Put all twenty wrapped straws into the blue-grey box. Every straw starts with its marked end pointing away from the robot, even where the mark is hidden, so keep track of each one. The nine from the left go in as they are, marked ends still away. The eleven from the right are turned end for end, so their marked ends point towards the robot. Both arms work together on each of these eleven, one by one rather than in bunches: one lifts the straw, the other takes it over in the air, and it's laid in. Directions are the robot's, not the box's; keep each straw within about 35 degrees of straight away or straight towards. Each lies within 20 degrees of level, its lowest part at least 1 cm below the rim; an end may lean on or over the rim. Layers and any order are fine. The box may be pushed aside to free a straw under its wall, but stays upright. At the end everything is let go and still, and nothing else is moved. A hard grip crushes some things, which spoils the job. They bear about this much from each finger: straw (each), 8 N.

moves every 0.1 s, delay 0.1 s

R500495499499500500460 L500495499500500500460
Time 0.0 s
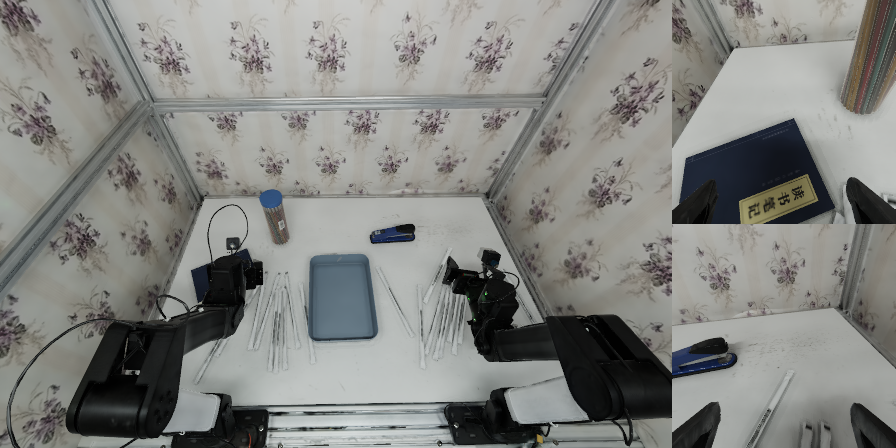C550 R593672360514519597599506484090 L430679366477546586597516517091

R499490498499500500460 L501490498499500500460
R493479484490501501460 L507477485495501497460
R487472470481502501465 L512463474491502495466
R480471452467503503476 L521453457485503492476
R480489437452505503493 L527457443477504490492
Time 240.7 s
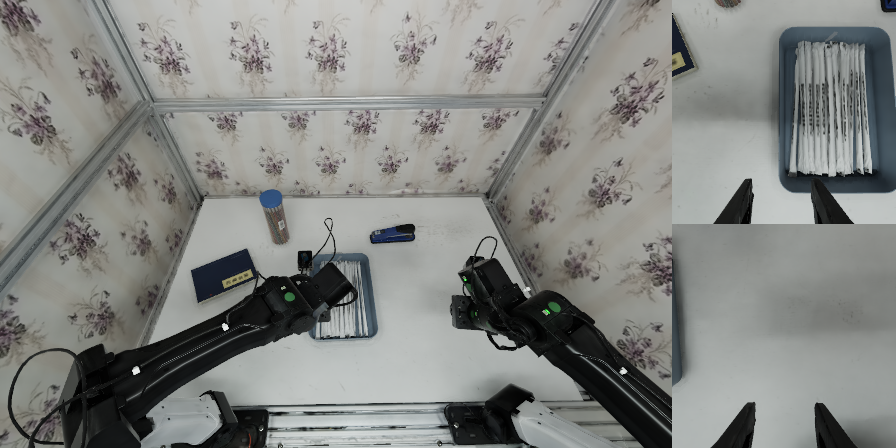C550 R573662320505589546600499490040 L484663327497584553600502504040

done
